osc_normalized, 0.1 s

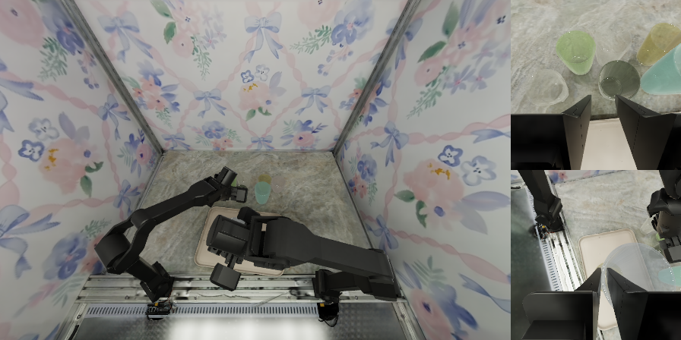R 84 30 292, 25 49 -83, 93 -35 7, 5. L 357 69 124, 54 -16 -83, -20 -98 6, 28. Camera -49 -45 795, 63 0 -78, 0 -100 0

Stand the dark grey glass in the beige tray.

[0.001, 0.002, -0.009, -0.013, -0.002, 0.002, 1.00, -0.001, 0.000, 0.002, 0.000, 0.000, 0.000, 0.34]
